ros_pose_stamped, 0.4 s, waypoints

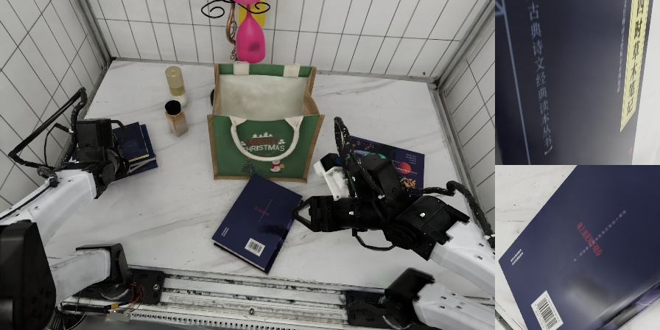R 154 -94 128, 26 67 -69, 39 -73 -56, 53. L 290 388 83, 65 34 -68, 60 32 73, 60. Camera -137 5 742, 54 5 -84, 9 -100 1
right_pose: {position: {x: 0.1541, y: -0.0941, z: 0.1285}, orientation: {x: -0.909, y: -0.143, z: -0.196, w: 0.340}}
right_gripper: {position: 0.0527}
left_pose: {position: {x: 0.2904, y: 0.3876, z: 0.0830}, orientation: {x: 0.471, y: 0.786, z: 0.343, w: 0.206}}
left_gripper: {position: 0.0596}

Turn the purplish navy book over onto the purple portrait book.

right_pose: {position: {x: 0.1582, y: -0.0836, z: 0.1035}, orientation: {x: -0.889, y: 0.065, z: -0.157, w: 0.425}}
right_gripper: {position: 0.0551}
left_pose: {position: {x: 0.2552, y: 0.3341, z: 0.0930}, orientation: {x: 0.604, y: 0.704, z: 0.324, w: 0.185}}
left_gripper: {position: 0.0487}
